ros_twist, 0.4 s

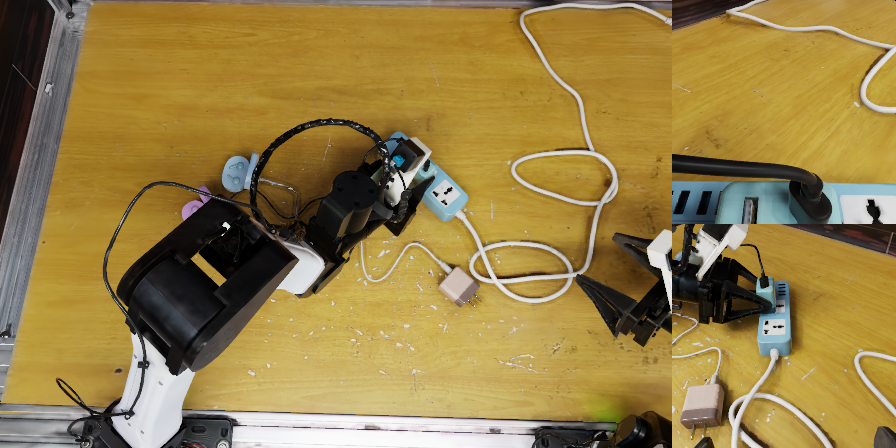R 228 -257 159, 67 66 -34, 70 -71 -1, 73. L 390 -47 50, 67 -68 -30, -71 -71 0, 40. Camera 49 59 793, 33 2 -95, 3 -100 -1

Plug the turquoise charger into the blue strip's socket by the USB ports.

right_twist: {linear: {x: 0.000, y: 0.000, z: 0.000}, angular: {x: 0.00, y: 0.00, z: 0.00}}
right_gripper: {position: 0.073}
left_twist: {linear: {x: 0.008, y: -0.005, z: 0.008}, angular: {x: -0.02, y: -0.01, z: 0.01}}
left_gripper: {position: 0.030}
